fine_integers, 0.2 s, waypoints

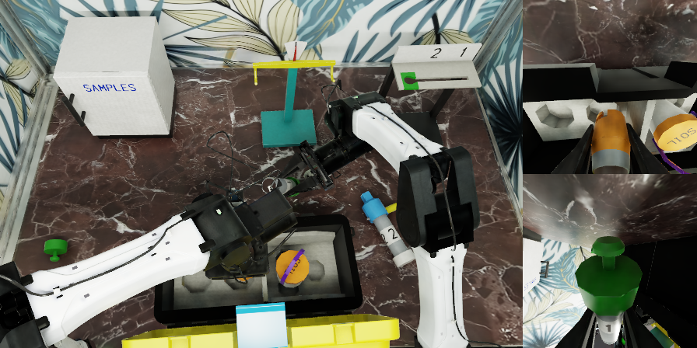R 342 -50 109, -39 84 -37, -86 -47 -17, 32. L 180 30 119, 6 -8 -100, 5 -100 8, 42. Camera -3 -2 843, 45 0 -89, -1 -100 0
34223,-4979,10854,-19084,9874,11473,3164,17974,2984,11893,30620,838,932,4171

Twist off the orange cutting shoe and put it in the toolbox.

34288,-5049,10935,-19126,9788,11397,1628,17239,3623,9859,31297,990,-5,1985
